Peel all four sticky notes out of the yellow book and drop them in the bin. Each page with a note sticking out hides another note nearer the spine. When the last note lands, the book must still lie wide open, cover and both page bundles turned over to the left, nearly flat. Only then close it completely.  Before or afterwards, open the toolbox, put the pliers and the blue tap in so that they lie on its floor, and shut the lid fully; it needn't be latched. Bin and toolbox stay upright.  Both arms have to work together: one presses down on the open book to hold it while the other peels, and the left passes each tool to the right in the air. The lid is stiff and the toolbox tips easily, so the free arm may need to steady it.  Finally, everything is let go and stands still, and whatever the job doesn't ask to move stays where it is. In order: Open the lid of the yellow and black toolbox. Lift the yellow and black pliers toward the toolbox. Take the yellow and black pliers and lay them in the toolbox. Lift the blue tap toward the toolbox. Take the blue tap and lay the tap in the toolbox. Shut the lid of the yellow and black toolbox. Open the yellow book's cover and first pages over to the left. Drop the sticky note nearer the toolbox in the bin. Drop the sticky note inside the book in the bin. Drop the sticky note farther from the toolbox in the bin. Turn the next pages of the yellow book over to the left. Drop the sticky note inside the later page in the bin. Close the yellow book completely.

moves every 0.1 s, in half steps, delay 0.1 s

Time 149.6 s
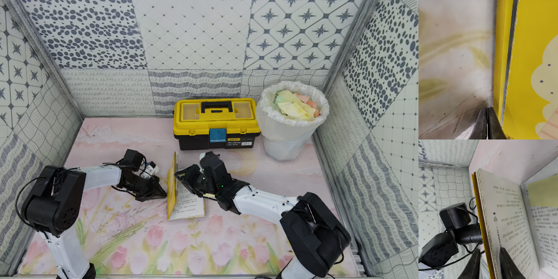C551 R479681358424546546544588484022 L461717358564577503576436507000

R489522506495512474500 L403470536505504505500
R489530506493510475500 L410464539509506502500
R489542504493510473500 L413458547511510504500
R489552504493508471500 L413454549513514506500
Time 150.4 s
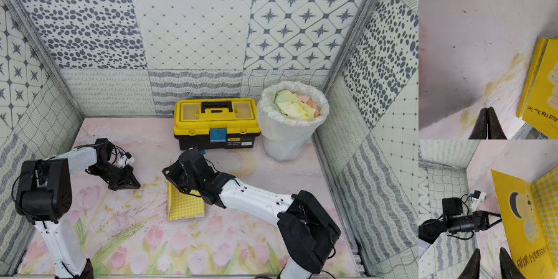C551 R470676358431553549553583484022 L435714366559581499580441507000

R466554502495506462500 L418458540511522516500
R451562501496506456500 L425458534510528522500
R465564500497506460500 L446462524510524519500
R467576498496506458500 L462468513510524521500
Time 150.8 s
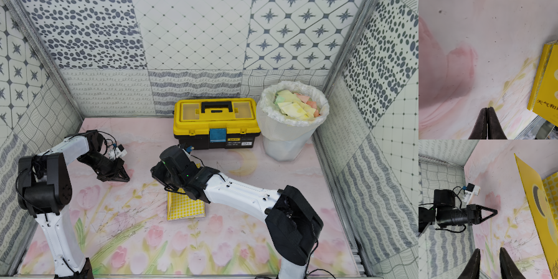C551 R459674358435558549559579485022 L424711372552585495585447497000

R469588500496510456500 L472472505508522523500
R463584507498510458500 L478472512510522521500
R459596498498508458500 L481470520513524524500
R463606497498510458500 L488472521513526524500
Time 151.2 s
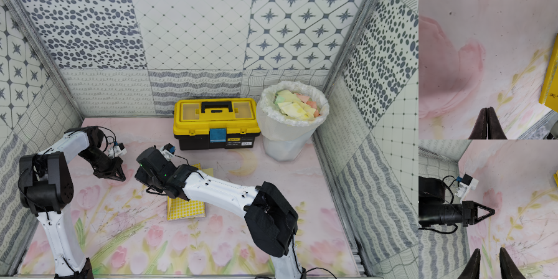C551 R449677357442565549567572485022 L421709371543590490589456488000

R472602503499510460500 L487474519513524524500
R476612502501510459500 L487472519513524524500
R480620502501512459500 L483472519511524526500
R484614503501512461500 L484472521513522524500
